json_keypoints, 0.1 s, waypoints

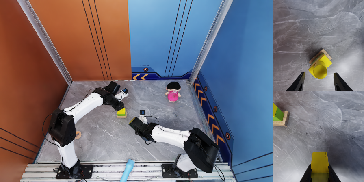R 253 -96 80, 61 5 -79, 6 -100 -2, 28. L 383 59 139, 31 -28 -91, -73 -69 -4, 53. Camera -129 -65 899, 65 0 -76, -1 -100 -1
{"right": {"points": [180.2, -102.0, 174.9, 251.5, -72.5, 80.0, 254.2, -120.1, 79.2]}, "left": {"points": [345.6, 92.3, 247.6, 356.6, 34.1, 137.1, 409.2, 84.0, 139.9]}}

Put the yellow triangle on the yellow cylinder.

{"right": {"points": [213.8, -74.1, 219.0, 265.3, -12.5, 127.5, 288.3, -46.7, 126.7]}, "left": {"points": [330.7, 119.7, 270.7, 343.5, 58.6, 161.8, 397.3, 108.8, 164.9]}}
